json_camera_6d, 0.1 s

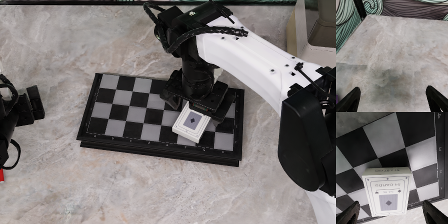R 60 1 748, 5 54 84, 88 37 -29, 88. L -337 -38 770, -18 -48 86, 98 -17 11, 92. Camera 731, -1 -50 -87
{"right": {"position": [0.060, 0.001, 0.748], "rotation": [0.473, -0.750, 0.462, 0.880, 0.374, -0.292], "gripper": 0.088}, "left": {"position": [-0.337, -0.038, 0.770], "rotation": [-0.092, -0.860, -0.502, 0.979, -0.170, 0.113], "gripper": 0.092}}

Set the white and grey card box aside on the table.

{"right": {"position": [0.057, 0.006, 0.758], "rotation": [0.465, -0.768, 0.440, 0.885, 0.396, -0.245], "gripper": 0.087}, "left": {"position": [-0.337, -0.038, 0.770], "rotation": [-0.092, -0.860, -0.502, 0.979, -0.171, 0.113], "gripper": 0.092}}
